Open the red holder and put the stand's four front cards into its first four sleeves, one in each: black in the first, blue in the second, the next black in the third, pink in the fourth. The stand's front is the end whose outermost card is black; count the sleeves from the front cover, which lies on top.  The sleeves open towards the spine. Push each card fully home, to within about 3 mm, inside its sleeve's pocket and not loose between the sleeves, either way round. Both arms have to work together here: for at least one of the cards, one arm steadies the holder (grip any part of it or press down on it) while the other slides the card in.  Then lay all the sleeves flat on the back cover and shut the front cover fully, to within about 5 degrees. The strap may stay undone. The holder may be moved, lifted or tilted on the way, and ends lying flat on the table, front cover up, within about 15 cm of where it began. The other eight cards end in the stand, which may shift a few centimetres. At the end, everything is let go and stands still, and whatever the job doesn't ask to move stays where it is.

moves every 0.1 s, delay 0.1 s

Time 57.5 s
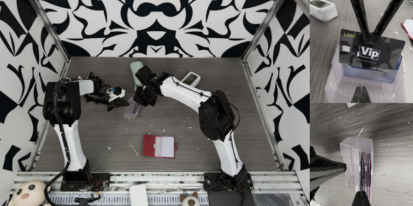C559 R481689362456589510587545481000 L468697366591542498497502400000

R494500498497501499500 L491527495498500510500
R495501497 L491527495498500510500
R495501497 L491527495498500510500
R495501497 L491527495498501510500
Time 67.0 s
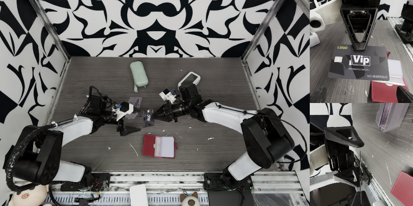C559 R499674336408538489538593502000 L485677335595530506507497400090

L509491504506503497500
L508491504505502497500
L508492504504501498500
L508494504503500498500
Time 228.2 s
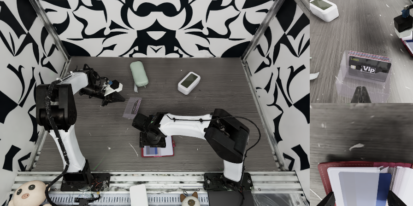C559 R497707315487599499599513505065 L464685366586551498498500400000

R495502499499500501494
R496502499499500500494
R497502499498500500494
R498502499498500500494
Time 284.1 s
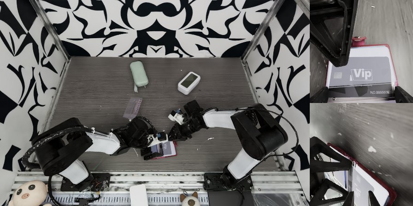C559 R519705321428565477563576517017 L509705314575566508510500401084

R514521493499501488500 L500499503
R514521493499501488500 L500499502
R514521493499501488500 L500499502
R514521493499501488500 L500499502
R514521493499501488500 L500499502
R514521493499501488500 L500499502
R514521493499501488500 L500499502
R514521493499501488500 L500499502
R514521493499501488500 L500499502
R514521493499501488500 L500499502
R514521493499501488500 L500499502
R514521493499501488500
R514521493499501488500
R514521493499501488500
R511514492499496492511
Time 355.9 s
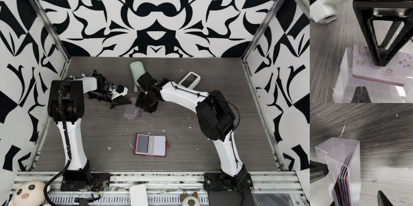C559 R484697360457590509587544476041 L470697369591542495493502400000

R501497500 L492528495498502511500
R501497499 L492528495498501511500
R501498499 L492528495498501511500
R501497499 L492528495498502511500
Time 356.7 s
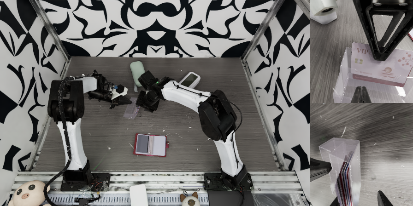C559 R485695360457590509587544476041 L470697369591542495493502400000

L492528495498502511500
L492528495498502511500
L492528495498502511500
L492528495498501511500
R500500499 L492528495498501511500
R500499499 L492528495498501511500
R501499499 L492528495498502511500
R502498499 L492528495498502511500
R502498499 L492528495498502511500
R502498499 L492528495498501511500
R503500499 L492528495498502511500
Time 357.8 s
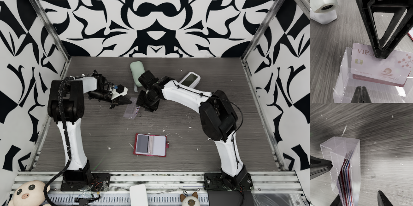C559 R485694359457590509587544476041 L470697369591542495493502400000

R503500499 L492528495498502511500
R503500499 L492528495498502511500
R503501499 L492528495498501511500
R502502499 L492528495498501511500
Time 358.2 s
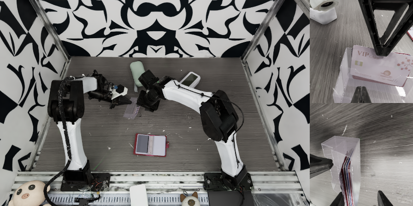C559 R485693359457590509587544476041 L470697369591542495493502400000

R502503499 L492528495498502511500
R502503499 L492528495498502511500
R502503500 L492528495498502511500
R501503500 L492528495498501511500
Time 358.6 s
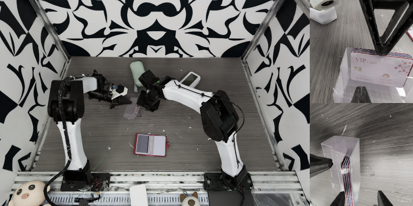C559 R486693359458590509587543476041 L470697369591542495493502400000

L492528495498501511500
L492528495498502511500
L492528495498502511500
L492528495498502511500
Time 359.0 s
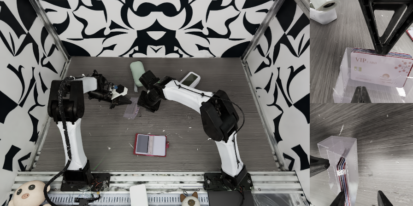C559 R486694359458590509587543476041 L470697369591542495493502400000

L492528495498502511500
L492528495498501511500
R498498501 L492528495498501511500
R498497500 L492528495498502511500
R496496501 L492528495498502511500
R495496501 L492528495498502511500
R493497502 L492528495498501511500
R492500502 L492528495498502511500
R492505502 L492528495498502511500
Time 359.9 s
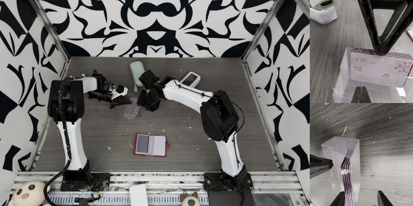C559 R485692360457590510586544476041 L470697369591542495493502400000

R493511501 L492528495498502511500
R493515501 L492528495498501511500
R492519501 L492528495498501511500
R492522501 L492528495498502511500
R492525500497500497500 L492528495498502511500
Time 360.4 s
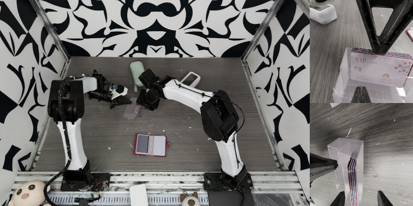C559 R485692361456589511586546477041 L470697369591542495493502400000

R493526499497500497500 L492528495498501511500
R494523498497500497500 L492528495498501511500
R495518498498500498500 L492528495498502511500
R495515498 L492528495498502511500
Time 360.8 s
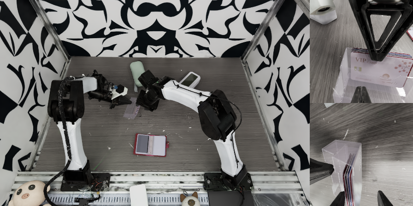C559 R484695361456589510586545476041 L470697369591542495493502400000

R496515497498500498500 L492528495498502511500
R497515497497500498500 L492528495498501511500
R498514496497500498500 L492528495498501511500
R498513496497500497500 L492528495498501511500
R499513496497500497500 L492528495498502511500
R499512496497500498500 L492528495498502511500
R500511495497500498500 L492528495498502511500
R500511495497500497500 L492528495498501511500
R500511496497500497500 L492528495498501511500
R500511496497500497500 L492528495498502511500
R500511496497500498500 L492528495498502511500
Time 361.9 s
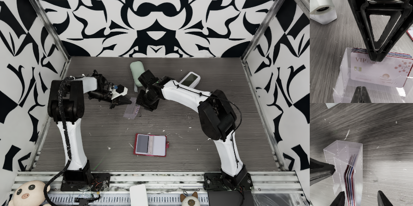C559 R484695361456589510586545477041 L470697369591542495493502400000

R499511496498500498500 L492528495498502511500
R499511496498500498500 L492528495498501511500
R500511496498500498500 L492528495498501511500
R499510496498500498500 L492528495498501511500
R500510496498500498500 L492528495498502511500
R500509497 L492528495498502511500
R500505499 L492528495498502511500
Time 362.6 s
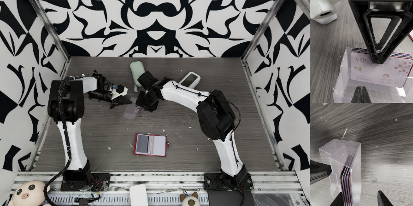C559 R484697360457590509587544476041 L470697369591542495493502400000

L492528495498502511500
L492528495498501511500
L492528495498501511500
R501501500 L492528495498502511500
R502500500 L492528495498502511500
L492528495498502511500
R502499500 L492528495498501511500
R502498500 L492528495498501511500
R503497500 L492528495498502511500
R502497500 L492528495498502511500
R502497501 L492528495498502511500
R502497501 L492528495498501511500
R502497501 L492528495498501511500
R502497501 L492528495498501511500
R502497500 L492528495498502511500
R502497501 L492528495498502511500
R502497500 L492528495498502511500
R502497500 L492528495498501511500
R501498500 L492528495498501511500
R501498500 L492528495498501511500
R501498500 L492528495498502511500
R501498499 L492528495498502511500
R501498499 L492528495498502511500
R501498499 L492528495498502511500
R501498500 L492528495498501511500
R501498500 L492528495498501511500
R501498500 L492528495498502511500
R501498499 L492528495498502511500
R501498499 L492528495498502511500
R501498499 L492528495498501511500
R501498499 L492528495498501511500
L492528495498502511500
L492528495498502511500
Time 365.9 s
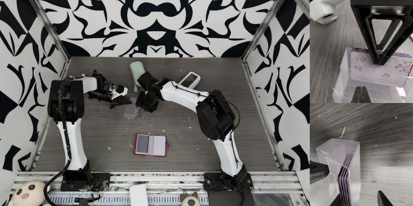C559 R484697360457590509587544476041 L470697369591542495493502400000

L492528495498501511500
L492528495498501511500
L492528495498501511500
L492528495498502511500
R501499500 L492528495498502511500
R501498500 L492528495498502511500
R501497500 L492528495497501511500
R501498499 L492528495498501511500
L492528495498502511500
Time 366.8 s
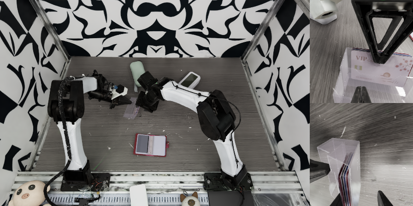C559 R484696360457590509587543476041 L470697369591542495493502400000

L492528495498502511500
L492528495498502511500
L492528495498501511500
L492528495498501511500
L492528495498502511500
L492528495498502511500
L492528495498501511500
R501500500 L492528495498501511500
R501501500500500502500 L492528495498502511500
R500502500501500505500 L492528495498502511500
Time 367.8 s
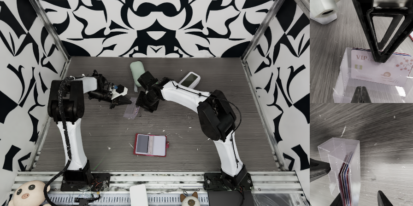C559 R484696360457590509587544476041 L470697369591542495493502400000

R500502500502500508500 L492528495498502511500
R499503501502500511500 L492528495498501511500
R498504503502500513500 L492528495498501511500
R498504504502500514500 L492528495498502511500
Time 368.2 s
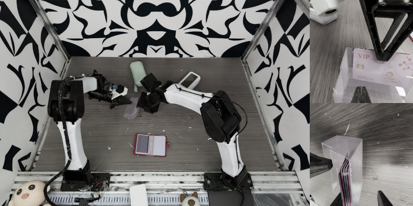C559 R484696359449585512582553479041 L470697369591542495493502400000

R498504504501501510500 L492528495498502511500
R498503504500501506500 L492528495498502511500
R499503503499501503500 L492528495498501511500
R499503503 L492528495498501511500
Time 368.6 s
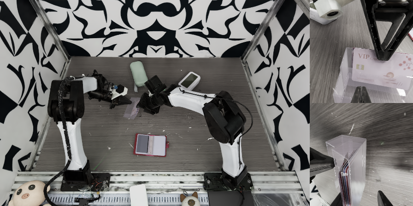C559 R484696359443581513578559480041 L471697369591542495493502400000

R500503503 L492528495498502511500
R500503503 L492528495498502511500
R500503503 L492528495498502511500
R500503502 L492528495498501511500
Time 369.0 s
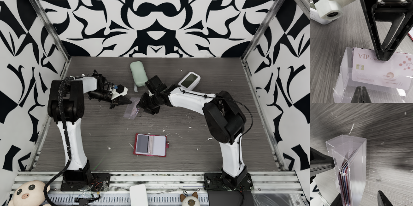C559 R484696359442580512578559479041 L471697369591542495493502400000

R500503502 L492528495497502511500
R500504502 L492528495498502511500
R500503502 L492528495498502511500
R500503502 L492528495498501511500
R500503502 L492528495498501511500
R500503501 L492528495498502511500
R500503501 L492528495498502511500
R499503501 L492528495498502511500
R499503501 L492528495498501511500
R500503501 L492528495498501511500
R500503500 L492528495498502511500
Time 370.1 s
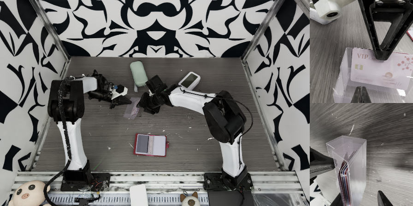C559 R484696359441580513577560479041 L471697369591542495493502400000

R500502500 L492528495498502511500
L492528495498502511500
L492528495498501511500
L492528495498501511500
L492528495498502511500
R501500499 L492528495498502511500
R502500499 L492528495498502511500
R502499499 L492528495498501511500
R503498499 L492528495498502511500
R503497499 L492528495498502511500
R503496499 L492528495498501511500
R503496499 L492528495498501511500
R503496499 L492528495498502511500
R503496499 L492528495498502511500
R503496499 L492528495498502511500
R503496499 L492528495498501511500
R503497499 L492528495498501511500
R503497499 L492528495498502511500
R503497499 L492528495498502511500
R503497499 L492528495498502511500
R503497499 L492528495498502511500
R502497499 L492528495498502511500
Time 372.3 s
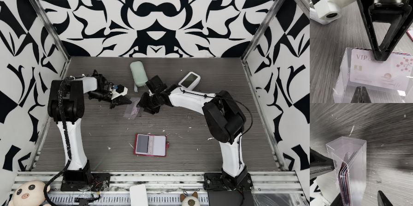C559 R484696360441580513577560479041 L471697369591541495493502400000

R501498499 L492528495498502511500
L492528495498501511500
L492528495498501511500
L491528495498501511500
R501499499 L491528495498502511500
R501498499 L492528495498502511500
R501497499 L492528495498501511500
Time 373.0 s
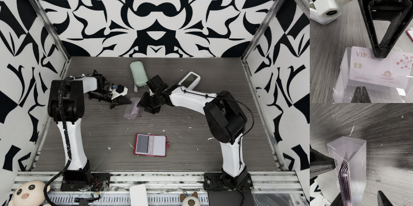C559 R485695359441580513577560479041 L471697369591541495493502400000

R502497499 L492528495498501511500
R502497499 L492528495498502511500
R502497499 L491528495498502511500
R502497499 L492528495498502511500
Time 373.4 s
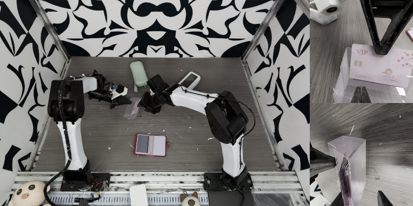C559 R486694359442580513577560478041 L471697369591541495493502400000

R501497499 L492528495498501511500
R501497500 L491528495498501511500
R501497500 L492528495498501511500
R500497500 L492528495498502511500
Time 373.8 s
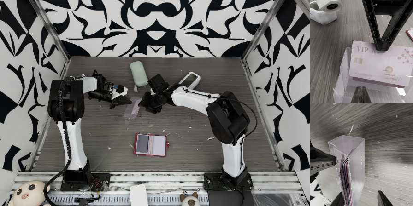C559 R487694359442580513578559478041 L471697369591541495493502400000

L492528495498502511500
R498499500 L492528495498502511500
R498499501 L491528495498501511500
R498499501 L491528495498501511500
